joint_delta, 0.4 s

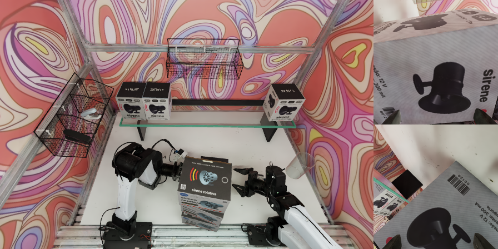R joints 12 40 12 -6 -35 104, 211 -161 102, 54 70 -47, -70 6 -71, 69. L joints -23 118 26 87 78 -77, 223 38 91, -17 -99 -2, -14 1 99, 69. Camera -155 54 881, 66 2 -75, 3 -100 0

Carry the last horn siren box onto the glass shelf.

R505485479504486508501 L500500500500500500501
